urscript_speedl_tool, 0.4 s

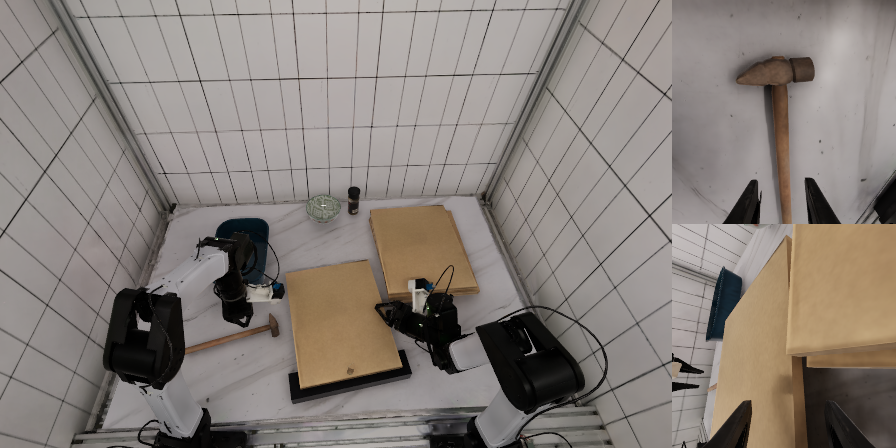R 129 862 428, -69 43 58, 58 81 8, 55. L -237 837 396, 4 99 -15, 27 -15 -95, 31. Camera 919, 0 76 65, 100 0 0

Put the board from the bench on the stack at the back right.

speedl(in_tool([-0.021, -0.018, 0.021, 0.07, -0.09, 0.02]), a=5) # right
rq_move(102) # right
speedl(in_tool([0.000, 0.000, 0.000, 0.00, 0.00, 0.00]), a=5) # left
rq_move(168) # left
